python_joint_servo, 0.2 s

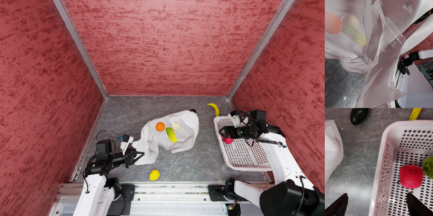R joints -17 71 60 -54 -21 -19, 286 -329 170, 47 21 -86, 15 -98 -16, 82. L joints 8 37 20 -36 70 8, 160 165 161, 33 -90 -28, -62 -43 65, 15. Camera -51 57 799, 63 0 -77, 0 -100 1
right.servo_j([-0.299, 1.233, 1.041, -0.949, -0.362, -0.328])
right.gripper.move(0.082)
left.servo_j([0.133, 0.642, 0.349, -0.624, 1.223, 0.137])
left.gripper.move(0.015)

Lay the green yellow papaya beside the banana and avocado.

right.servo_j([-0.156, 1.151, 1.089, -1.025, -0.325, -0.168])
right.gripper.move(0.075)
left.gripper.move(0.000)
